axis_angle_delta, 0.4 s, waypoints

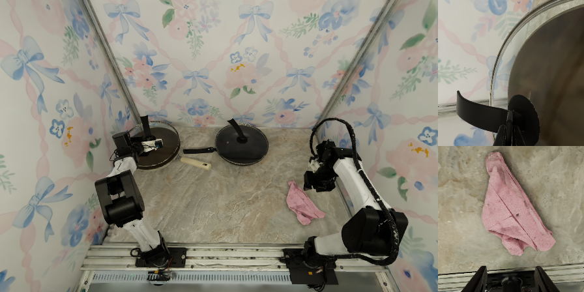R 241 -334 154, 0 0 -100, -12 -99 1, 49. L 496 439 174, 90 -14 -42, -44 -15 -89, 6. Camera -118 78 882, 63 -1 -77, 1 -100 1

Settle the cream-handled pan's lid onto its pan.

right position: 0.0 0.0 0.0; rotation: -0.02 1.00 0.04 0.1; gripper: 5.0
left position: 0.4 0.3 -3.0; rotation: -0.44 0.89 0.13 3.8; gripper: 0.0
